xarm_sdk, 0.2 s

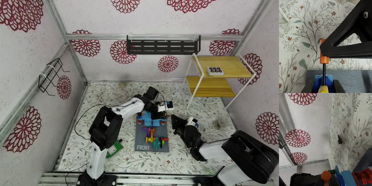R 333 -119 126, 93 32 -19, -20 1 -98, 10. L 346 -65 117, -2 -71 -70, -100 3 -1, 24. Camera -74 76 833, 65 2 -76, 2 -100 -1
right.set_servo_cartesian([333.3, -118.5, 125.6, -100.8, 3.9, -71.9])
right.set_gripper_position(91)
left.set_servo_cartesian([346.2, -65.5, 117.3, -179.6, -45.5, -92.2])
left.set_gripper_position(221)

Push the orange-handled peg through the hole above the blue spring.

right.set_servo_cartesian([333.4, -103.8, 125.7, -101.1, 4.6, -70.4])
right.set_gripper_position(0)
left.set_servo_cartesian([346.1, -65.7, 117.4, -179.5, -45.6, -92.3])
left.set_gripper_position(0)
